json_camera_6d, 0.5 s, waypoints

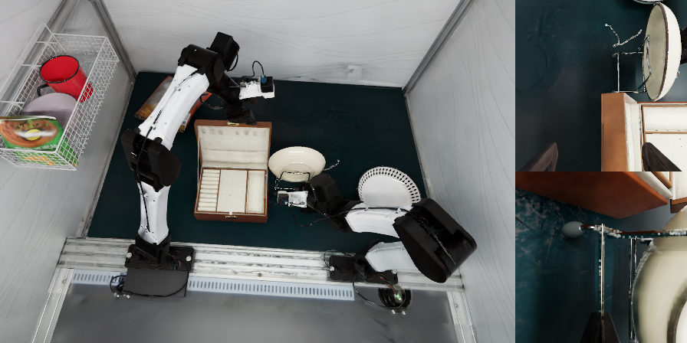R 136 61 974, -42 -24 88, 5 -97 -25, 3. L -14 -174 838, 58 35 74, -3 91 -41, 71. Camera 927, 1 -46 -89
{"right": {"position": [0.136, 0.061, 0.974], "rotation": [-0.908, 0.062, -0.413, 0.047, -0.968, -0.248], "gripper": 0.003}, "left": {"position": [-0.014, -0.174, 0.838], "rotation": [0.816, -0.219, -0.536, -0.025, 0.911, -0.411], "gripper": 0.071}}

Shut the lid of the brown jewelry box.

{"right": {"position": [0.131, 0.048, 0.963], "rotation": [-0.894, 0.066, -0.443, 0.076, -0.952, -0.296], "gripper": 0.000}, "left": {"position": [-0.014, -0.174, 0.837], "rotation": [0.815, -0.219, -0.537, -0.025, 0.911, -0.411], "gripper": 0.070}}
